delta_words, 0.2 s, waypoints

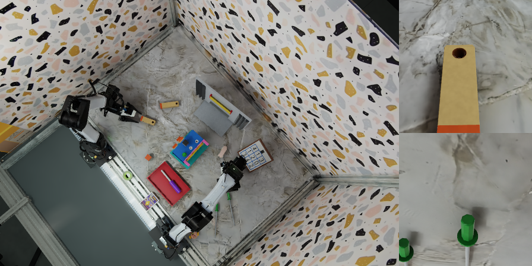R 146 1431 -64, 7 91 -41, 98 1 18, 35. L -329 1477 317, 84 45 -30, -33 -1 -94, 46. Camera 1508, 0 99 16, 100 0 0

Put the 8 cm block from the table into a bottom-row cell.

R right 0 tipaway 0 open 1 L right 13 down 9 away 4 tipaway 1 tipright 2 open 1
